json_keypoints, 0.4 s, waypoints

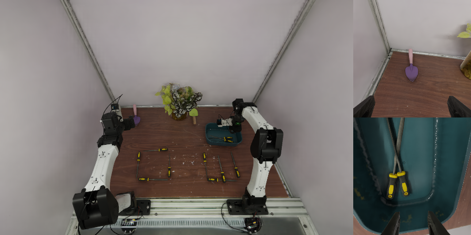R 434 -311 100, 10 -1 -99, 98 -19 10, 37. L 400 365 275, 89 13 -44, 14 -99 1, 93. Camera -126 50 897, 65 1 -76, 0 -100 -2
{"right": {"points": [422.1, -309.4, 219.3, 406.3, -305.4, 97.0, 462.5, -316.1, 102.9]}, "left": {"points": [293.6, 350.1, 327.6, 408.6, 309.7, 275.4, 392.3, 421.1, 274.8]}}

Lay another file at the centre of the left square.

{"right": {"points": [426.8, -316.9, 213.4, 405.3, -311.8, 91.9, 462.7, -320.1, 95.3]}, "left": {"points": [293.7, 350.0, 327.6, 408.5, 309.6, 275.2, 392.3, 421.0, 274.7]}}
